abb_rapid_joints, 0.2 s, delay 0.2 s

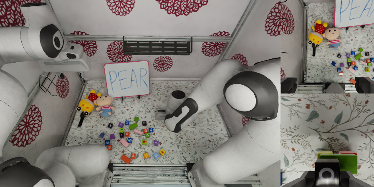R joints 16 6 11 -164 -6 170 78, 310 -140 70, -1 0 -100, -2 -100 0, 29. L joints 4 -40 5 -136 3 96 52, 331 374 466, 0 0 -100, 1 -100 0, 78. Camera -125 62 888, 64 -1 -77, 0 -100 0
T_ROB_R: MoveAbsJ [15.8,6.5,10.7,-163.8,-5.9,170.0,78.1], vmax, fine, tool0;
T_ROB_R: g_MoveTo 29.0;
T_ROB_L: MoveAbsJ [4.4,-40.2,5.5,-136.4,3.4,96.0,52.3], vmax, fine, tool0;
T_ROB_L: g_MoveTo 77.8;

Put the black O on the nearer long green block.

T_ROB_R: MoveAbsJ [15.8,7.4,10.4,-163.2,-6.8,170.4,78.6], vmax, fine, tool0;
T_ROB_R: g_MoveTo 18.6;
T_ROB_L: g_MoveTo 78.0;
